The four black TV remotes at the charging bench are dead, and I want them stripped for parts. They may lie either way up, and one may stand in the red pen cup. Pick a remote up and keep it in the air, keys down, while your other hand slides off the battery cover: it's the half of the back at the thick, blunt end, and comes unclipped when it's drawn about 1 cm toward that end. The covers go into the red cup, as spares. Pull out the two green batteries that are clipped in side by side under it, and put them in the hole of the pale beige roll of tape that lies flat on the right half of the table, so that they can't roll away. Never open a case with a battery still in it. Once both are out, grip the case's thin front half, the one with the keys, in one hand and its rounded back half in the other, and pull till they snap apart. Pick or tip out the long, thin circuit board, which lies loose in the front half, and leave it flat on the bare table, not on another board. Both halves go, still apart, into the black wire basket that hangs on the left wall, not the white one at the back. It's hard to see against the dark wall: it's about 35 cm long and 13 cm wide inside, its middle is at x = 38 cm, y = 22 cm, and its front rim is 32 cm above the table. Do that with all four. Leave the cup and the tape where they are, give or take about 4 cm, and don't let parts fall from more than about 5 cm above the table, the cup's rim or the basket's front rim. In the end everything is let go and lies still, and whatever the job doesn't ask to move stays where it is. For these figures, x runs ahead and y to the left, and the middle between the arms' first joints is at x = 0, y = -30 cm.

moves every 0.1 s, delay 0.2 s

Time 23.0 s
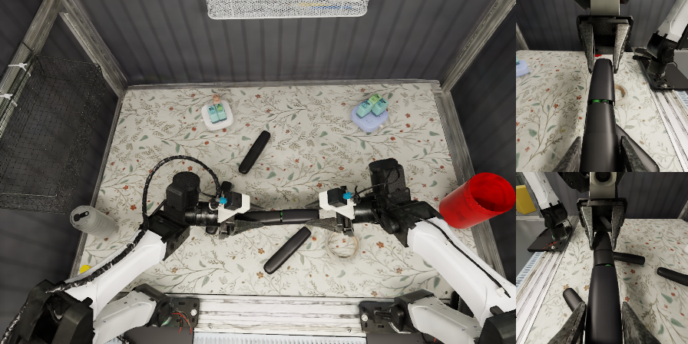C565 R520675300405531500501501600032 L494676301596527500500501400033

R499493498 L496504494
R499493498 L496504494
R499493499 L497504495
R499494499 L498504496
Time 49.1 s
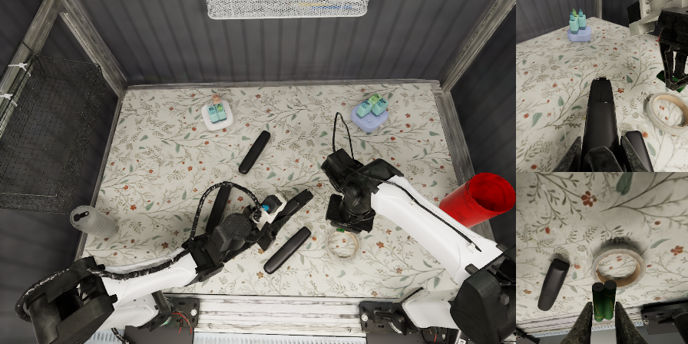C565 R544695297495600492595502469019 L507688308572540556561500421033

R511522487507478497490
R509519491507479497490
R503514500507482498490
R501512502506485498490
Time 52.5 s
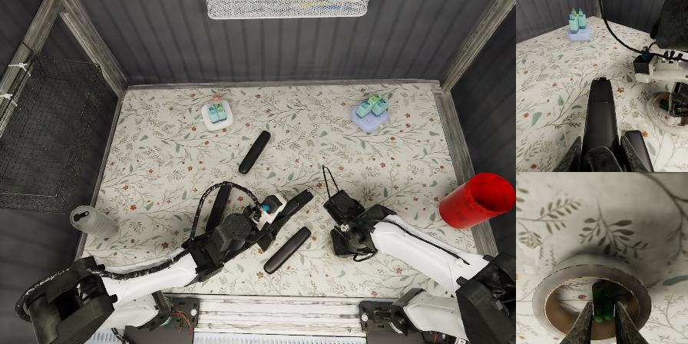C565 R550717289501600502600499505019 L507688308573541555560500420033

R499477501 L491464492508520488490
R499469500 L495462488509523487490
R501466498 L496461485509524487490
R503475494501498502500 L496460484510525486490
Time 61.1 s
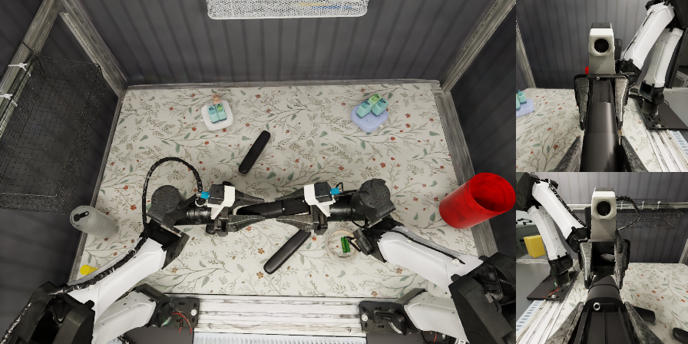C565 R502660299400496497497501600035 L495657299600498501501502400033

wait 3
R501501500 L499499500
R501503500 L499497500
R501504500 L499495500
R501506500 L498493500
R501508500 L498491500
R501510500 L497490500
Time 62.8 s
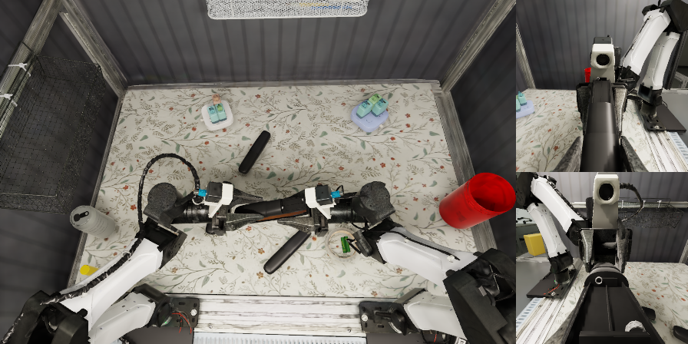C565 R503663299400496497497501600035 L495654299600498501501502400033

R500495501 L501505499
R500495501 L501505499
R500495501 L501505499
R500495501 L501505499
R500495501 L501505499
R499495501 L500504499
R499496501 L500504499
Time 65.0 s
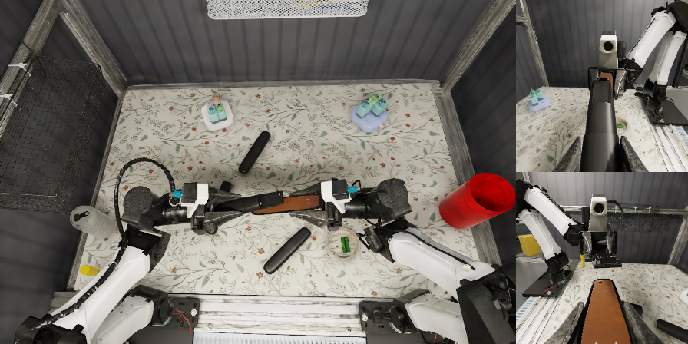C565 R510659302400495501501499600035 L483654301600498508508505400033

R519549512469498492490 L466494514489480508490
R513544507473497493490 L474495513490484506490
R511543507475497494490 L475498513489485506490
R511542508477497495490 L474497513489486505490
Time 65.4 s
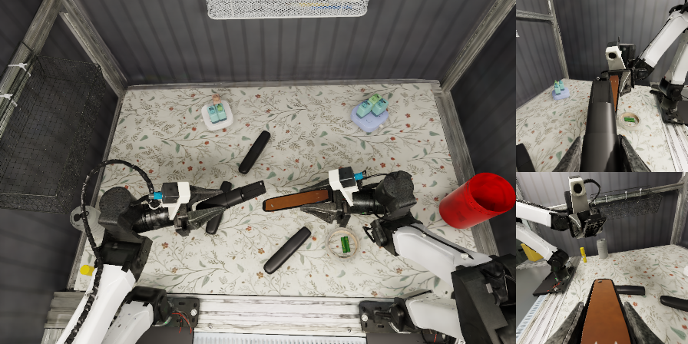C565 R516666307400500504504519598035 L473649303597504526525505403033

R511542511478498496490 L472491515492485505490
R511543513478498496490 L470486516493485505490
R510541512479497496490 L468486516493485506490
R509538510481497497490 L470486516493486505490
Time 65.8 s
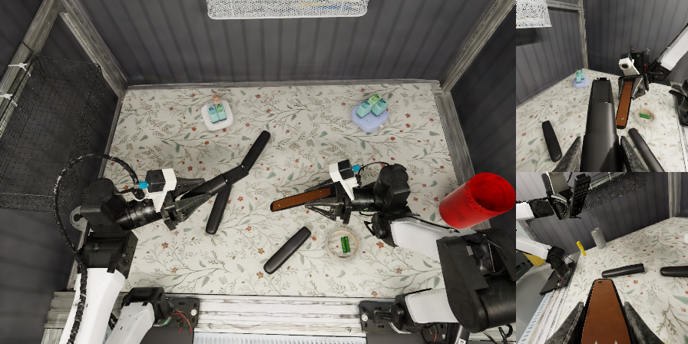C565 R520678312400505506507539592035 L465647309591511541541501409033

R509539508480497497490 L469487517493486505490
R508540504479497497490 L469489517492486504490
R507538503479497498490 L468486517493485504490
R506533500481496499490 L467483517494485505490
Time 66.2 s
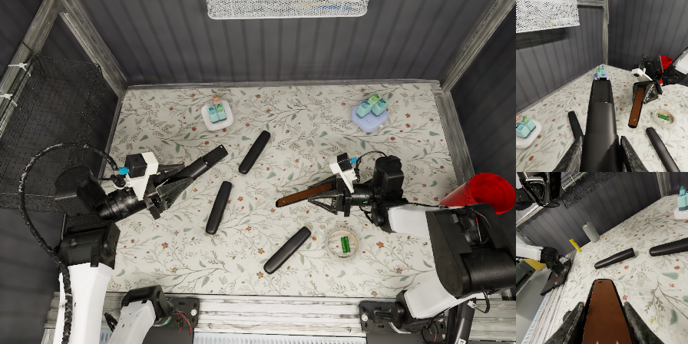C565 R523688319401510507511553584035 L455641316582517554555502416033

R505528496481496499490 L467483518494485505490
R504524493482496500490 L466481518495485505490
R503519491484497500490 L466482518495485504490
R502518489485497501490 L465482518495485504490
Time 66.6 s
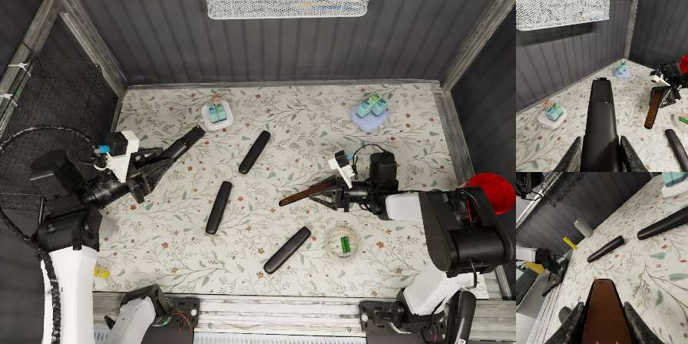C565 R525696323401514506514564575035 L445637324572524566567501426033

R502515489486497501490 L465483518495485504490
R501512490488497502490 L464482519495484504490
R501510490489497502490 L463482518495484504490
R501510490490498502490 L463482518495484504490
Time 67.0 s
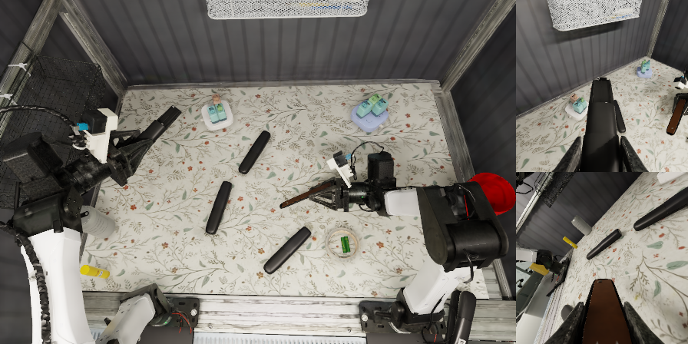C565 R525699323401516505515570569035 L434631333559529575578503437033

R502510490486499502490 L462482518495483505490
R501511491481499502490 L461483517495483505490
R501512491478500502490 L462484516496483504490
R501513491474500502490 L460485515496482504490
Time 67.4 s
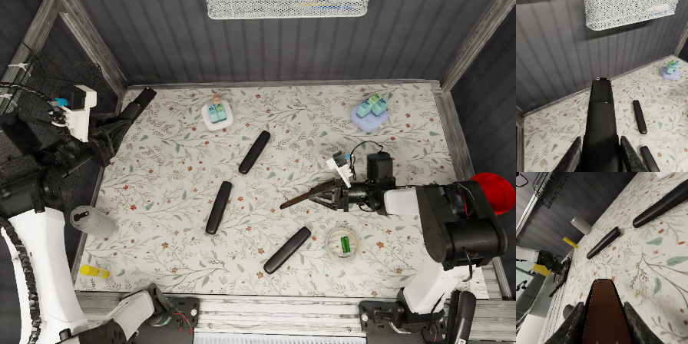C565 R525700323401517504515573566035 L423626341545534582586506450033

R501513491473501502490 L459486515496481504490
R501512491474501502490 L461486513496482503490
R501511491473501503490 L459487513496481503490
R501511491473501503490 L457489512496480503490
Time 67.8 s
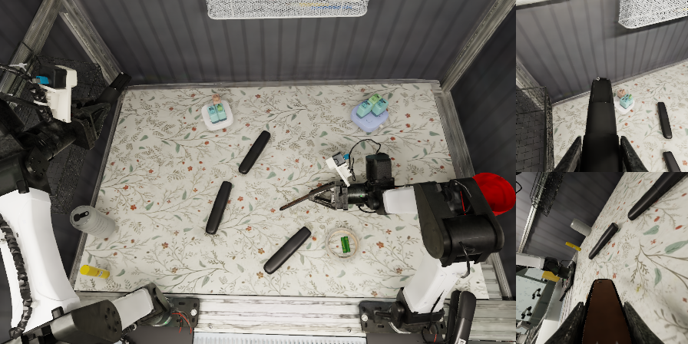C565 R525702323402517504516584552035 L411622348529539587593511464033

R501510491475501503490 L462490509496482503490
R501510491474501502490 L459493507496480503490
R501510490473501502490 L456494506496479503490
R502510490476500502490 L463494504497482503490
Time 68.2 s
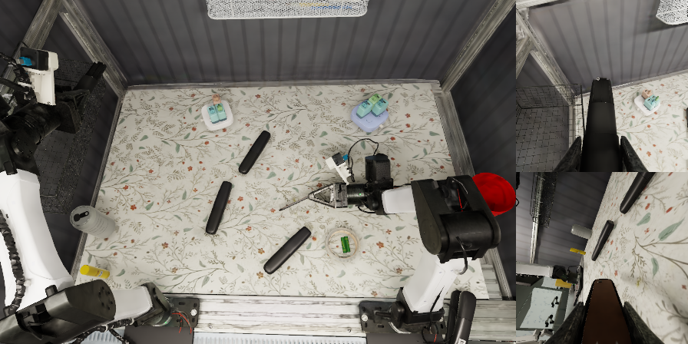C565 R525703323401517504517592534035 L400620354512543590597516480033

R502511490474501502490 L464496502498482503490
R501511490472501503490 L466498500498482503490
R501509491470502503490 L468497498499483503490
R501507490469502503490 L469495498500484503490
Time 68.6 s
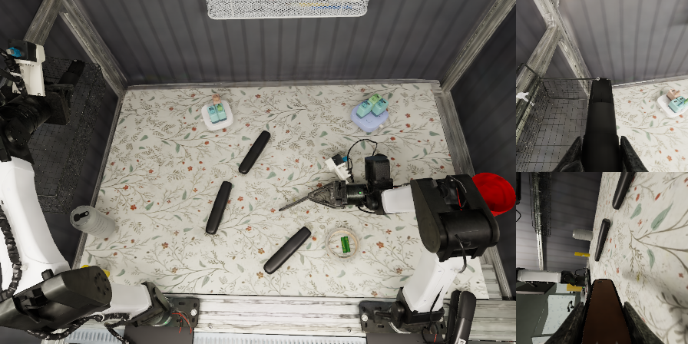C565 R525704323402517504517597517035 L389621358495547588598520494033

R501504490469502503490 L476493497501487502490
R501503489469501503490 L481490497502490502490
R501499489469501502490 L487494498503493501490
R501496488470501502490 L491499498504495501490
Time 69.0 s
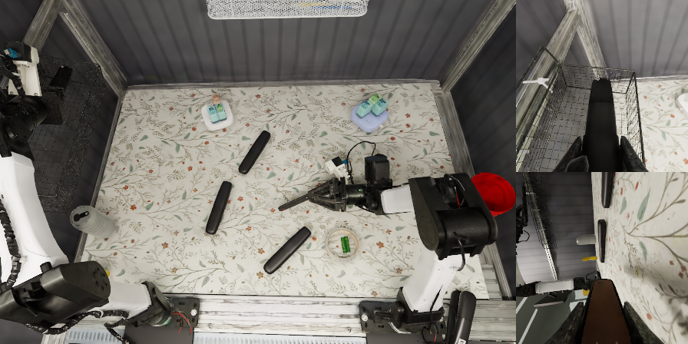C565 R525704324401516504516598490035 L382624358482550585597524506033

R501495489476501503490 L493499499504496500490
R501494491484500503490 L495501498504497500490
R501495491490499503490 L497492497506497501490
R501497490493498503490 L497491496506498501490
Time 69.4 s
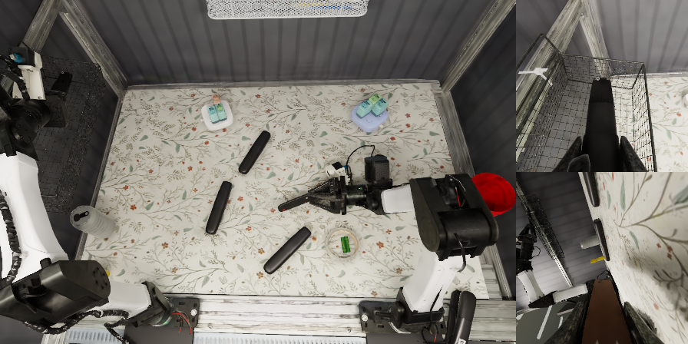C565 R525703323401517503515594469035 L380629359481552583597524508033

R501498490495498503490 L498489495506498501490
R501498490495498503490 L499486495507498502490
R501498490496498503490 L499486495507498502490
R501499491497498502490 L499486495507498502490
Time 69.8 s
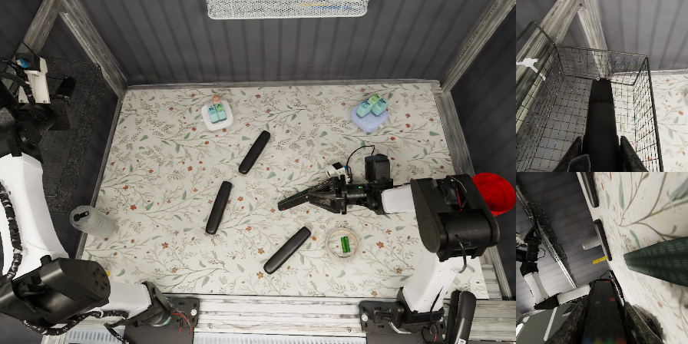C565 R525703323401516503514593467035 L380633359481553583597523508033

R501499494498498502490 L499485495507498502490
R500499496 L499483495507498501490
R500500498 L499481495506498501490
L499479495506498501490
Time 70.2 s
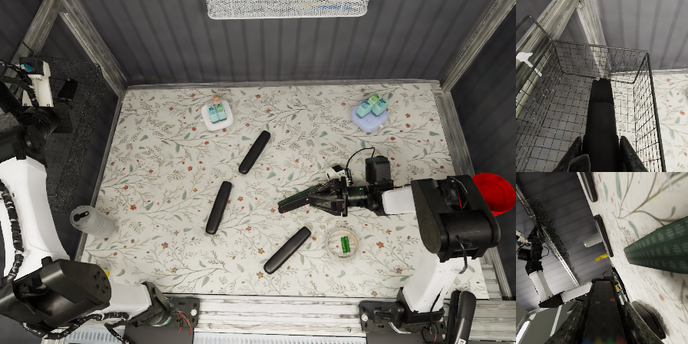C565 R526702321401515502513592464035 L380635359480552583597524508033

L499480495506498501490
L499480495506498501490
L499479495506498501490
L499481495506498501490
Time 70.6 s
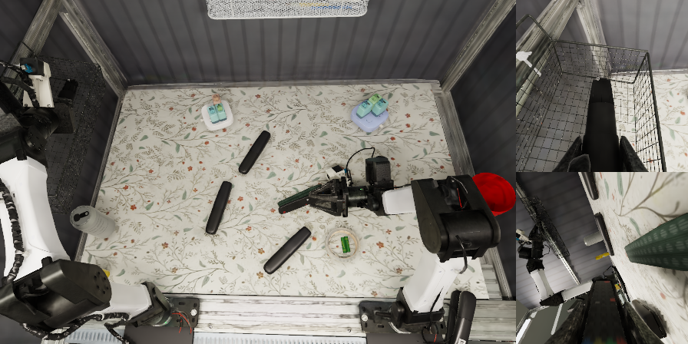C565 R526702321401514501512592464035 L380635359480552583597524508033

L499485497504499501490
L500492499
L500498501
hold
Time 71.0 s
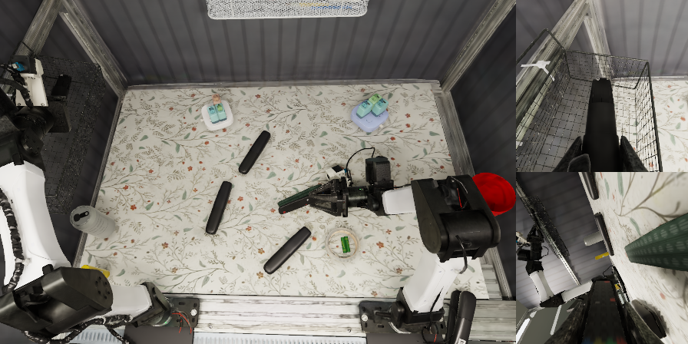C565 R526702321401514501513593464035 L380630357479548585596524511033

hold
hold
hold
hold
hold
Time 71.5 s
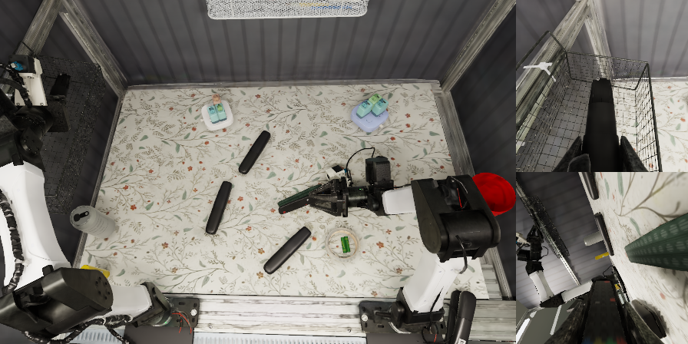C565 R526702321401514501513593464035 L380630357478547585596524511033

L500502501
L500502501
R500499500504499500490 L500502501500500500523
R500497500507498499490 L499502501500500500523
R500491501515496499490 L500498501499500500520
R499485502521494499490 L502495500
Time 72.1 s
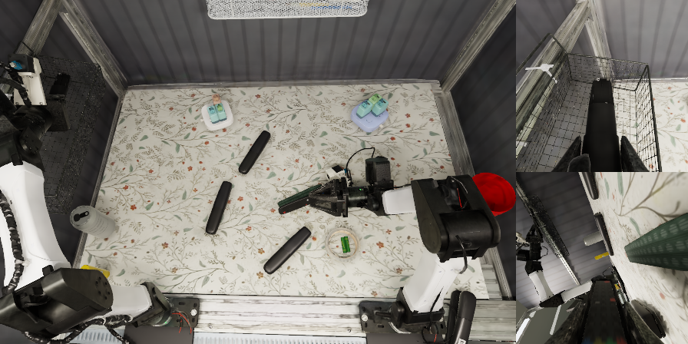C565 R526702320401514501513593465035 L380629357478547586596524511043

R499478504527493500490 L512489500
R498475502528492500490 L522490499497500498500
R498474500528492500490 L527495498496503496500
R498474499528492499490 L529498498495507494500
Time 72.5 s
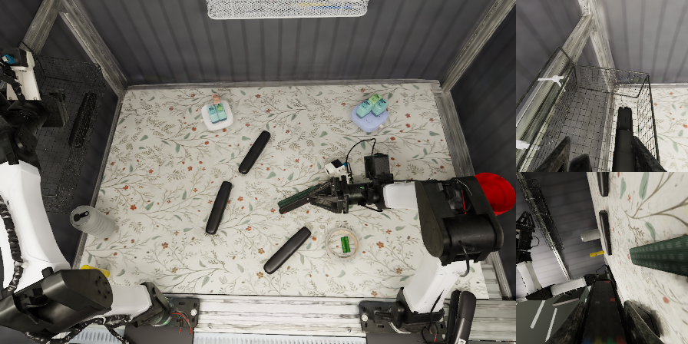C565 R526700321401515498516597483035 L380623358477543587596526512054

R499473499527492499490 L533500495494511492500
R498473499526492499490 L542498494494517490500
R498480499520494498490 L540504496494516491500
R498480497519494498490 L545511495493519490500
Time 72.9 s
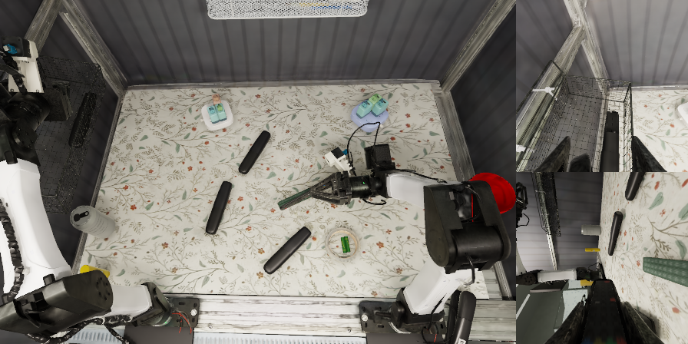C565 R526692322402517496516598511035 L387618357483543588597524507054

R497479498520494498490 L549517494492521489500
R497480500518495498490 L544515494493518490500
R497477500519494498490 L547513491494519491500
R497475500520494498490 L551512488495520491500
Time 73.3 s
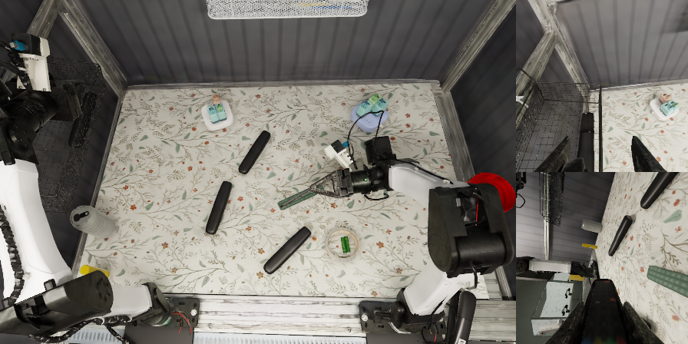C565 R525687323402519494516594530035 L398617356500546589598516492054

R497478500518495498490 L547511487496519492500
R497476499519494498490 L550515484496520492505
R497475499519494498490 L551519483495521492505
R497476500518494498490 L549522484495520492500
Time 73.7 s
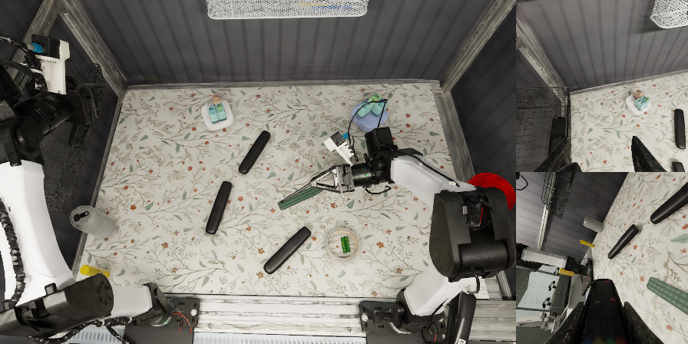C565 R525682324403521493515587547035 L409618355516547587597510477054

R498476498518495498490 L550523484495520492500
R498476497518495497490 L550525482496520492500
R498476498518495497490 L549522483497519492500
R497474500519494498490 L549521483498520492506
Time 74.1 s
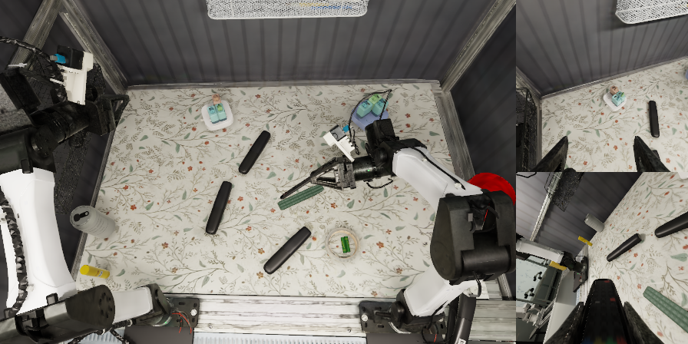C565 R524676325403524492513577562035 L421623351533548581592502461058

R497475499519494498490 L549519484499520492506
R497476498518494498490 L548521484500520492500
R498476497518494497490 L548522483500520492500
R498475498518494498490 L548522483500519492500
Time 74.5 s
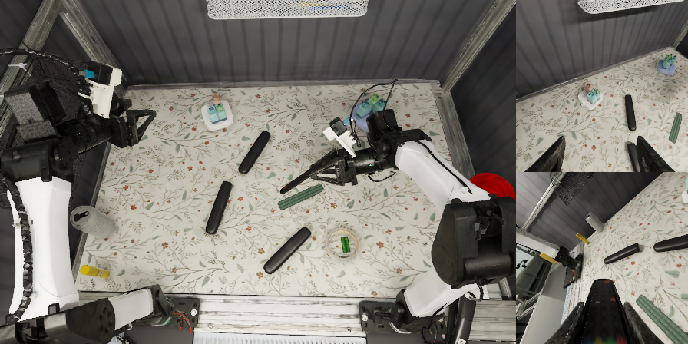C565 R524670326404526491511564576035 L434629347549547573585495447063

R498475498518495498490 L547521483500519492500
R498477497516495498490 L547522482499519492506
R498479496515495498490 L546522482499518491506
R498480497514496498490 L545522482499518491500
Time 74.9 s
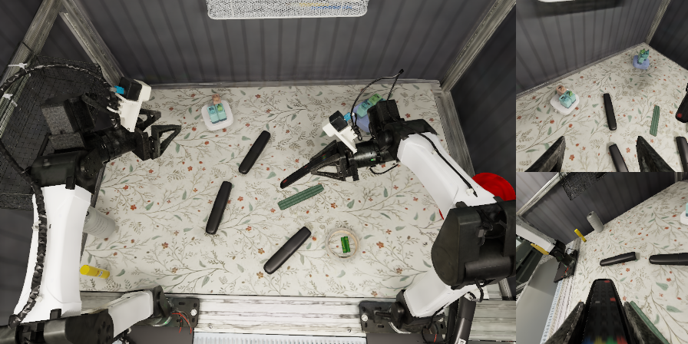C565 R523664327405529491507550586035 L447636343563545564574490434064

R499483496512497498490 L546523481499518491500
R499485496510497498490 L545522482499519491500
R499485496509497498490 L544521481499518491500
R499487497508498498490 L544521482499519490505
